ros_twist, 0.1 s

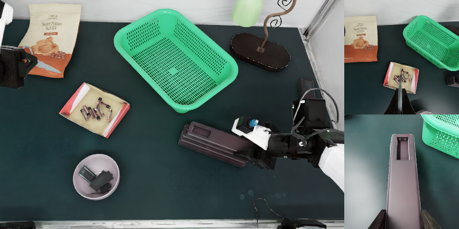R 239 -215 87, 29 60 -75, 92 -39 4, 47. L 336 267 303, 69 -29 -66, -25 -95 16, 4. Camera -7 6 728, 47 -5 -88, -1 -100 5

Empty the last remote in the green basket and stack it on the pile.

right_twist: {linear: {x: -0.002, y: 0.002, z: -0.004}, angular: {x: 0.01, y: 0.05, z: 0.01}}
right_gripper: {position: 0.000}
left_twist: {linear: {x: 0.000, y: 0.000, z: 0.000}, angular: {x: 0.00, y: 0.00, z: 0.00}}
left_gripper: {position: 0.000}
